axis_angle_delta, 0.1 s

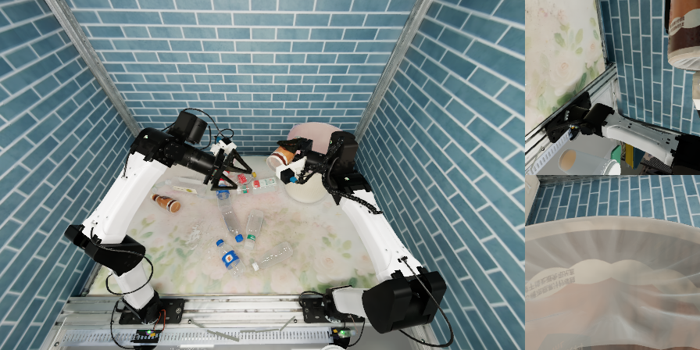R 386 -125 385, 54 83 -13, 15 5 99, 54. L 284 -3 372, -9 -86 -50, -10 -49 86, 94. Camera -55 -60 797, 64 -1 -77, -1 -100 1

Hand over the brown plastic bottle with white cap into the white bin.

right position: 2.5 -3.8 0.2; rotation: -0.28 0.50 -0.82 14.5; gripper: 3.6
left position: -0.1 0.1 0.2; rotation: -0.35 -0.93 -0.10 0.4; gripper: 9.5
